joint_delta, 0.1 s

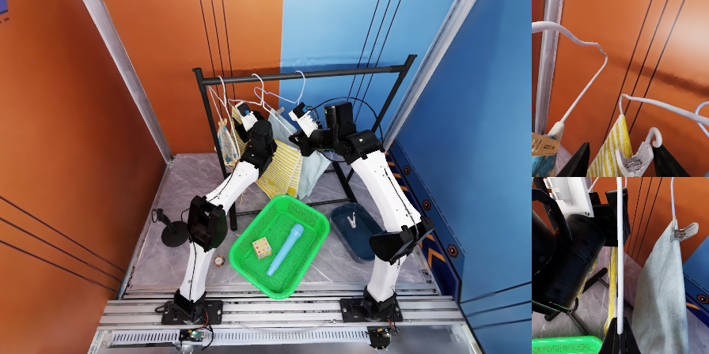R joints 25 109 132 -53 -20 -16, 435 -40 403, 61 64 -46, 75 -65 9, 3. L joints -31 125 120 20 -64 -4, 559 137 407, 84 54 13, 48 -82 30, 56. Camera -129 54 877, 64 -1 -77, -1 -100 0

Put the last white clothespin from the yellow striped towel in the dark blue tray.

R500500500500500501497 L504509504496511491500
